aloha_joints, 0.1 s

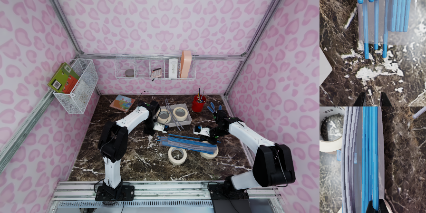R joints 6 85 56 -52 -29 -71, 267 -195 104, 7 49 -87, 98 -18 -2, 4. L joints -28 112 90 -67 7 72, 317 111 95, -6 -12 -99, -98 17 4, 18. Camera -104 70 871, 64 -1 -77, -1 -100 0
[-0.480, 1.956, 1.569, -1.170, 0.130, 1.251, 0.19, 0.106, 1.487, 0.976, -0.907, -0.502, -1.247, 0.04]

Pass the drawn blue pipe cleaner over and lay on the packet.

[-0.430, 1.880, 1.484, -1.139, 0.135, 1.318, 0.20, 0.117, 1.462, 0.932, -0.871, -0.499, -1.234, 0.00]
